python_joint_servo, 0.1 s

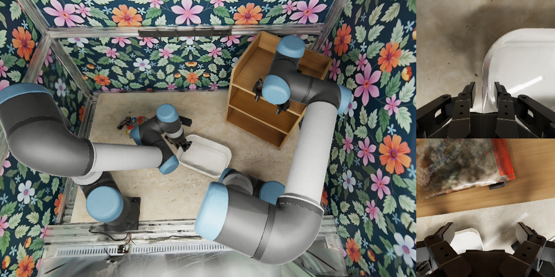R joints -204 -116 115 -89 -90 18, 334 -307 325, 0 0 -100, -67 -74 0, 85. L joints -237 -87 140 -147 -95 -33, 294 53 50, -5 -10 -99, -42 -90 11, 28. Camera -193 -49 1085, 46 -3 -89, -4 -100 1
right.servo_j([-3.563, -2.023, 2.006, -1.553, -1.569, 0.312])
right.gripper.move(0.085)
left.servo_j([-4.142, -1.510, 2.450, -2.570, -1.662, -0.568])
left.gripper.move(0.028)

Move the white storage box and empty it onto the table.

left.servo_j([-4.138, -1.614, 2.404, -2.420, -1.662, -0.564])
left.gripper.move(0.052)
